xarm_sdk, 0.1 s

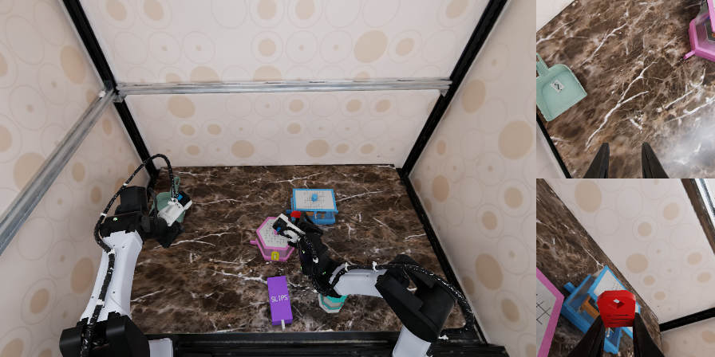R 396 -55 163, 99 9 -12, 15 -58 80, 25. L 328 324 203, 53 -25 -81, -59 -79 -15, 27. Camera -109 38 907, 67 2 -74, 2 -100 -1
right.set_servo_cartesian([396.3, -55.0, 163.1, 98.7, -35.6, 89.9])
right.set_gripper_position(225)
left.set_servo_cartesian([328.4, 324.1, 202.6, -169.7, -34.5, -42.9])
left.set_gripper_position(243)

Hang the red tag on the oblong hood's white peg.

right.set_servo_cartesian([399.9, -76.8, 150.1, 104.3, -44.2, 84.7])
right.set_gripper_position(167)
left.set_servo_cartesian([319.3, 345.2, 197.1, -167.1, -37.9, -39.6])
left.set_gripper_position(245)
